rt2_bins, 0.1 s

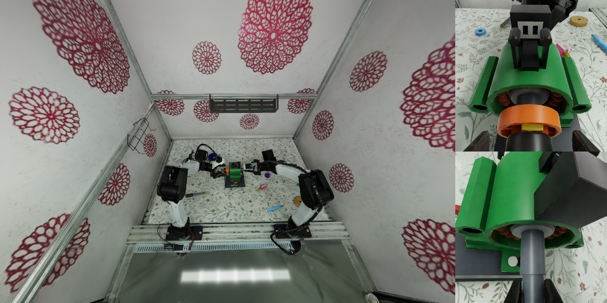R 357 -74 106, 24 77 -59, 91 4 42, 18. L 350 80 110, 3 -92 -39, -100 -3 0, 70. Camera -137 65 878, 65 -1 -76, -2 -100 0

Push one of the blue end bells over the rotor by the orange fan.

0 128 128 128 128 128 128 255 127 129 128 128 128 128 61
